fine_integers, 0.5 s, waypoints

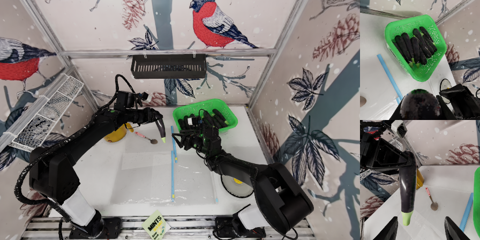R 354 -47 209, 59 80 -15, 64 -57 -52, 58. L 431 52 244, 40 -74 -54, -35 -67 66, 37. Camera -52 -58 795, 64 0 -77, -1 -100 -1
35365,-4687,20893,-18443,-3606,-11972,5843,43094,5231,24400,22142,-1965,6624,3660

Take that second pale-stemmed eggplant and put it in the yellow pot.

33929,-6279,20297,-19025,-6079,-13229,5920,45554,13315,27401,23619,-2567,9131,3356
